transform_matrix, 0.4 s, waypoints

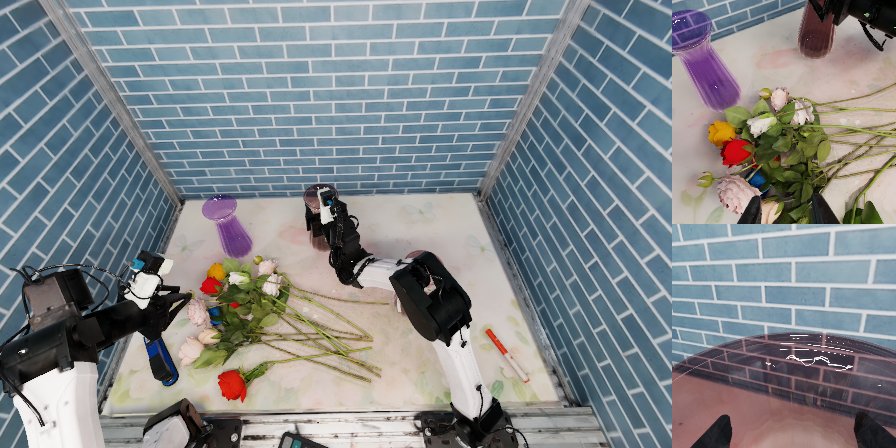R 540 21 205, 94 34 4, 34 -94 0, 70. L 219 295 289, 68 -40 -61, -51 -86 -1, 29. Camera -60 -25 846, 63 0 -78, -2 -100 -2
right matrix: -0.037 0.343 0.939 0.540 -0.016 -0.939 0.342 0.021 0.999 -0.002 0.040 0.205; gripper: 0.070
left matrix: 0.522 -0.512 0.682 0.219 -0.317 -0.859 -0.402 0.295 0.792 -0.006 -0.611 0.289; gripper: 0.029

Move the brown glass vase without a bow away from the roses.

right matrix: -0.034 0.364 0.931 0.609 -0.007 -0.931 0.364 -0.090 0.999 0.005 0.034 0.281; gripper: 0.028
left matrix: 0.522 -0.511 0.682 0.219 -0.316 -0.859 -0.402 0.296 0.792 -0.006 -0.611 0.289; gripper: 0.028
